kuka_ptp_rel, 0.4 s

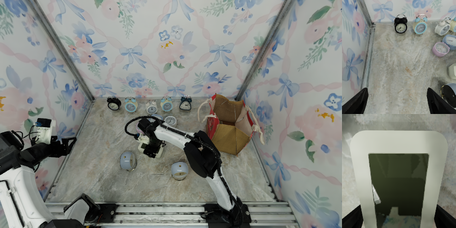R joints 49 129 104 -56 -3 -22, 304 51 37, 4 14 -99, 94 -34 -1, 91. L joints 47 55 59 -53 39 36, 244 410 261, 80 -6 -60, -7 -100 0, 81. Camera -46 -48 796, 63 0 -78, 0 -100 0

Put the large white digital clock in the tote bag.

R: PTP_REL {A1 0.00, A2 0.09, A3 -0.39, A4 0.43, A5 0.00, A6 0.00}
R: GRIP(91.8)
L: GRIP(80.5)
